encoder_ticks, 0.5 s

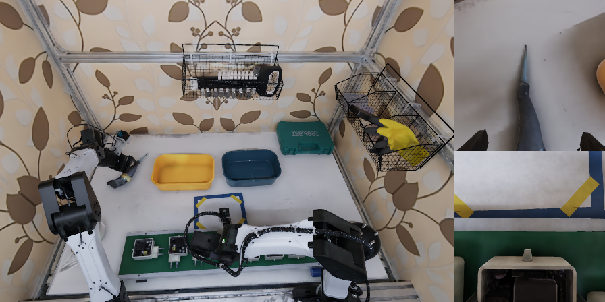R joints 72 104 66 -45 26 72, 176 -6 59, 45 -3 -89, -3 -100 2, 59. L joints 15 127 102 -36 25 37, 535 373 90, 53 -30 -79, -48 -88 1, 75. Camera -107 30 867, 65 -7 -76, -9 -100 2
2865,3232,2797,1531,2344,2865,59,2220,3491,3203,1634,2336,2464,75

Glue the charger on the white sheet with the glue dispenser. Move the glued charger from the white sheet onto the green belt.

2866,3189,2793,1531,2343,2867,71,2220,3493,3203,1634,2333,2464,75
